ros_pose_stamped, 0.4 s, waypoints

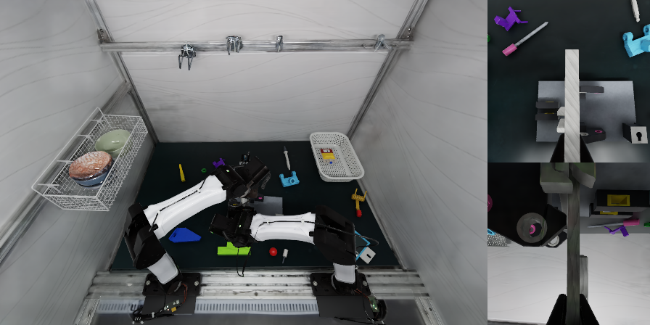R 255 43 135, 88 -10 -47, 10 99 -1, 8. L 287 40 215, 55 -8 -83, -12 -99 1, 8. Camera -134 37 862, 65 1 -76, 0 -100 -1
right_pose: {position: {x: 0.2549, y: 0.0425, z: 0.1348}, orientation: {x: 0.043, y: 0.856, z: -0.030, w: 0.515}}
right_gripper: {position: 0.0080}
left_pose: {position: {x: 0.2871, y: 0.0397, z: 0.2152}, orientation: {x: 0.956, y: -0.056, z: 0.288, w: 0.023}}
left_gripper: {position: 0.0080}

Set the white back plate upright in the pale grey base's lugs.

right_pose: {position: {x: 0.2530, y: 0.0393, z: 0.1380}, orientation: {x: 0.040, y: 0.861, z: -0.029, w: 0.507}}
right_gripper: {position: 0.0000}
left_pose: {position: {x: 0.2854, y: 0.0399, z: 0.2145}, orientation: {x: 0.957, y: -0.061, z: 0.284, w: 0.022}}
left_gripper: {position: 0.0228}
